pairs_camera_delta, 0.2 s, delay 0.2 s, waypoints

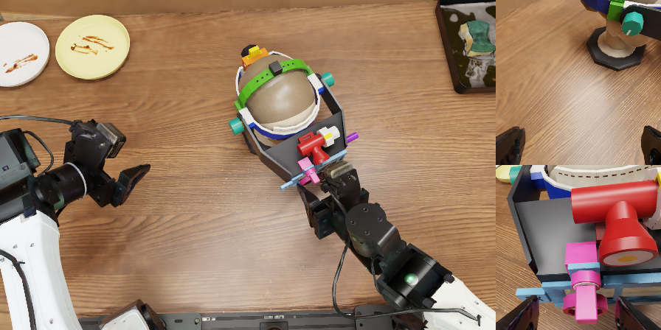R 121 35 765, -46 -58 67, 88 -42 23, 49. L -207 -17 717, 57 -39 73, 73 64 -24, 76. Camera 888, -3 -33 -94

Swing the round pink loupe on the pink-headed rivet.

R: position x=+7 y=+16 z=+22 rotation rx=-2.1 ry=+1.3 rz=-0.9 grip=+1 | L: position x=+0 y=-1 z=-1 rotation rx=-0.2 ry=+0.3 rz=+0.2 grip=+1
